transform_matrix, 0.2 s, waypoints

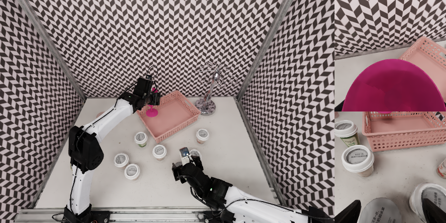R 220 -119 103, 76 31 -57, 40 -92 3, 87. L 557 46 204, 78 -12 -61, -18 -98 -3, 79. Camera -44 -55 793, 64 1 -77, 0 -100 -1
right matrix: 0.513 0.401 0.759 0.220 0.251 -0.916 0.314 -0.119 0.821 0.030 -0.570 0.103; gripper: 0.087
left matrix: 0.597 -0.175 0.783 0.557 -0.127 -0.984 -0.124 0.046 0.792 -0.026 -0.609 0.204; gripper: 0.079

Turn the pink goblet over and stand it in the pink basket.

right matrix: 0.534 0.398 0.746 0.215 0.241 -0.917 0.317 -0.083 0.811 0.010 -0.585 0.120; gripper: 0.088
left matrix: 0.573 -0.175 0.800 0.557 -0.122 -0.984 -0.128 0.045 0.810 -0.024 -0.586 0.182; gripper: 0.076
